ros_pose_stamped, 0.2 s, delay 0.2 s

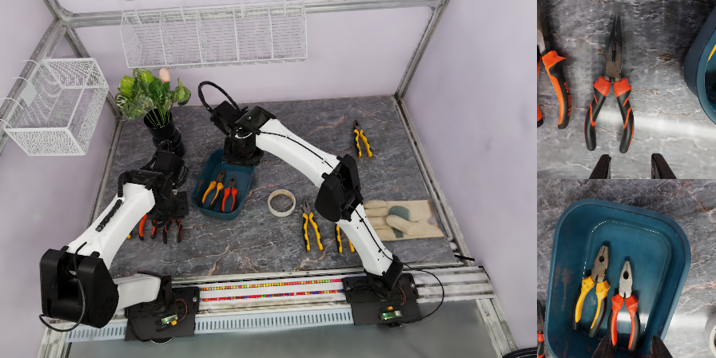R 359 77 150, 27 20 -94, -8 -97 -23, 25. L 222 269 101, 19 9 -98, 14 -99 -6, 25. Camera -178 8 898, 53 -2 -85, -6 -100 -1
right_pose: {position: {x: 0.3591, y: 0.0765, z: 0.1505}, orientation: {x: -0.983, y: 0.057, z: -0.132, w: 0.111}}
right_gripper: {position: 0.0252}
left_pose: {position: {x: 0.2220, y: 0.2693, z: 0.1008}, orientation: {x: -0.992, y: -0.069, z: -0.097, w: 0.038}}
left_gripper: {position: 0.0252}

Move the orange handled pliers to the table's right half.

right_pose: {position: {x: 0.3552, y: 0.1164, z: 0.1508}, orientation: {x: -0.977, y: 0.077, z: -0.136, w: 0.146}}
right_gripper: {position: 0.0254}
left_pose: {position: {x: 0.2004, y: 0.2716, z: 0.1400}, orientation: {x: -0.994, y: -0.067, z: -0.068, w: 0.046}}
left_gripper: {position: 0.0241}
